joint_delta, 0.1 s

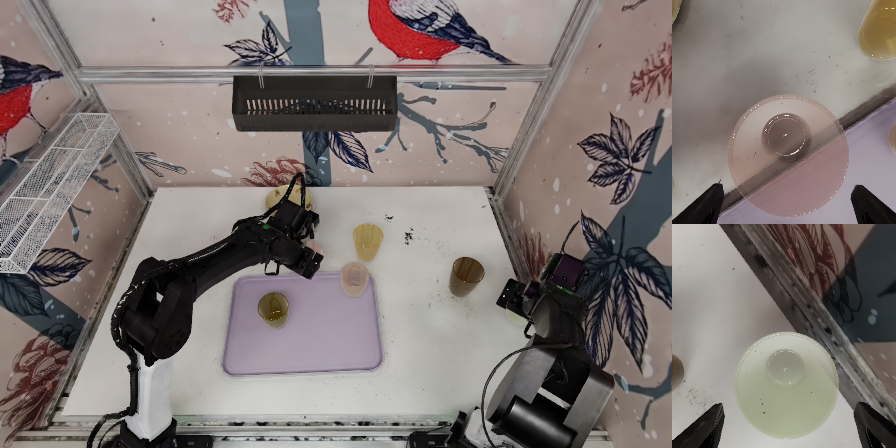R joints -35 81 51 -30 -1 0, 280 -502 91, 40 -28 -87, -57 -82 0, 88. L joints -32 118 93 -37 0 0, 426 36 79, 38 -23 -89, -53 -85 0, 87. Camera -113 -54 881, 64 0 -77, 0 -100 0

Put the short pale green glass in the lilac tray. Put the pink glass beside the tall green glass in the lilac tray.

R503548487563503503503 L500544534528500500501
